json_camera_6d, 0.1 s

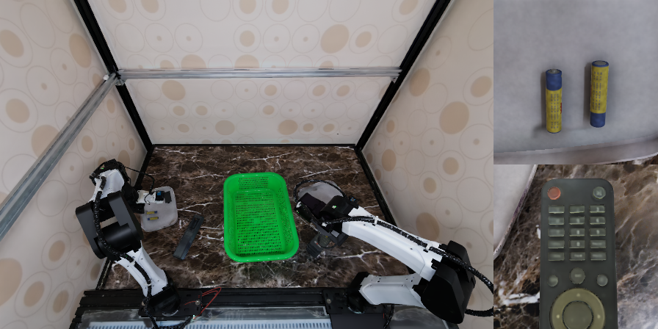R 299 212 778, 42 24 88, 65 59 -47, 73. L -417 174 884, 4 57 82, 16 81 -57, 26. Camera 881, 1 -65 -76
{"right": {"position": [0.299, 0.212, 0.778], "rotation": [0.631, -0.771, -0.086, 0.655, 0.588, -0.475], "gripper": 0.073}, "left": {"position": [-0.417, 0.174, 0.884], "rotation": [0.987, -0.149, 0.061, 0.157, 0.807, -0.569], "gripper": 0.026}}

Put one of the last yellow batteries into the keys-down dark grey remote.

{"right": {"position": [0.299, 0.212, 0.778], "rotation": [0.631, -0.771, -0.086, 0.655, 0.588, -0.475], "gripper": 0.073}, "left": {"position": [-0.414, 0.184, 0.888], "rotation": [0.985, -0.165, 0.044, 0.157, 0.780, -0.605], "gripper": 0.026}}
